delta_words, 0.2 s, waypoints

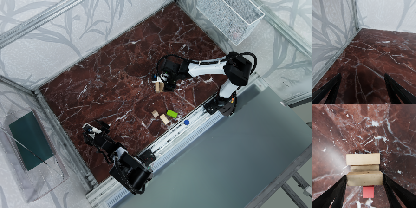R 49 1022 402, -40 92 0, -1 -1 100, 74. L -359 994 132, -74 39 54, 59 0 81, 92. Camera 1064, 0 96 26, 100 0 0

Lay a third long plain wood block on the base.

R left 10 down 2 tipaway 0 close 11 L right 0 tipaway 0
